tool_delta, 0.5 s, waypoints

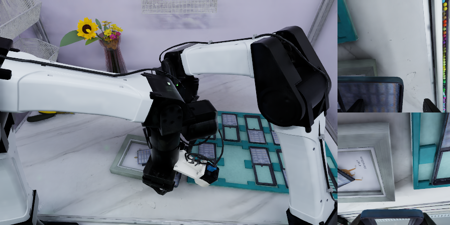R 17 475 368, -11 92 -36, 96 0 -30, 54. L -19 470 269, -3 100 -1, -30 -2 -95, 60. Camera 558, -2 68 73, 100 2 0

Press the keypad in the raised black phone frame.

R506502500499503500486 L505501491501501499499
